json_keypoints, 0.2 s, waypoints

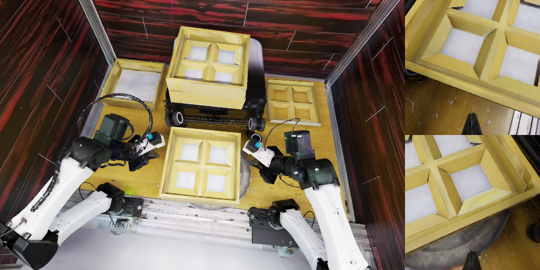R 146 -180 205, 29 60 -75, 90 -43 1, 0. L 146 148 198, 23 -66 -72, -94 -34 1, 0. Camera -132 -25 914, 46 3 -89, 8 -100 1
{"right": {"points": [110.6, -251.2, 295.0, 136.7, -175.3, 205.1, 154.7, -184.0, 205.3]}, "left": {"points": [118.7, 226.7, 284.9, 136.7, 144.7, 198.6, 155.5, 151.5, 198.4]}}

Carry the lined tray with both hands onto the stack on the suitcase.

{"right": {"points": [106.4, -255.0, 264.4, 129.9, -174.2, 178.2, 148.3, -182.1, 178.2]}, "left": {"points": [116.5, 225.7, 257.3, 137.8, 143.7, 171.8, 156.4, 151.0, 171.7]}}
